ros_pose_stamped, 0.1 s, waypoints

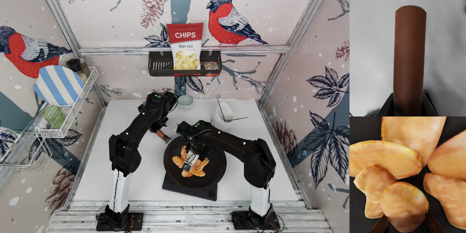R 273 -62 98, 7 -12 -99, 57 82 -6, 43. L 392 162 182, 20 29 -94, 80 -60 -2, 31. Camera -119 51 884, 64 0 -77, -1 -100 -1
right_pose: {position: {x: 0.2734, y: -0.0621, z: 0.0983}, orientation: {x: 0.295, y: 0.953, z: -0.046, w: 0.053}}
right_gripper: {position: 0.0431}
left_pose: {position: {x: 0.3916, y: 0.1622, z: 0.1824}, orientation: {x: -0.882, y: -0.437, z: -0.155, w: 0.087}}
left_gripper: {position: 0.0312}

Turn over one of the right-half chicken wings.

right_pose: {position: {x: 0.2806, y: -0.0592, z: 0.0988}, orientation: {x: 0.423, y: 0.899, z: 0.063, w: 0.098}}
right_gripper: {position: 0.0387}
left_pose: {position: {x: 0.3912, y: 0.1623, z: 0.1824}, orientation: {x: -0.880, y: -0.440, z: -0.155, w: 0.090}}
left_gripper: {position: 0.0245}
